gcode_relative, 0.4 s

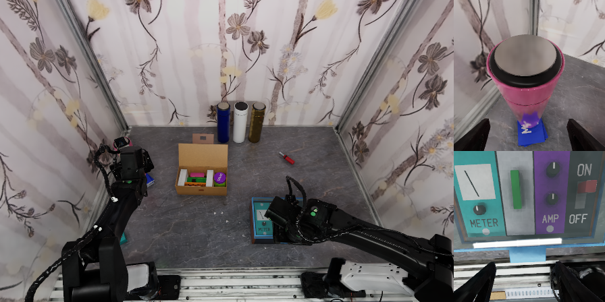R 128 -151 126, 17 -1 -99, -6 -100 0, 68. L 387 405 194, 76 44 -48, 50 -86 -1, 85. Camera -116 62 882, 62 -2 -78, -1 -100 1

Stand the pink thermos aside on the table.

T1 G91 G1 X0.1 Y-0.4 Z0.1 A0.1 B-0.2 C0.0 S67.8
